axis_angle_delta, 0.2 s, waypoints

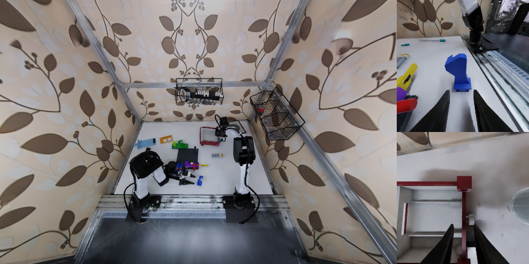R 518 -223 70, 49 14 -86, -1 -99 -17, 34. L 130 -8 41, -18 -95 -26, -98 18 0, 40. Camera -140 -64 896, 64 2 -77, 1 -100 -2

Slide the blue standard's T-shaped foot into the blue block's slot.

right position: 0.0 0.0 0.0; gripper: 3.4
left position: 0.0 0.0 0.0; gripper: 4.2
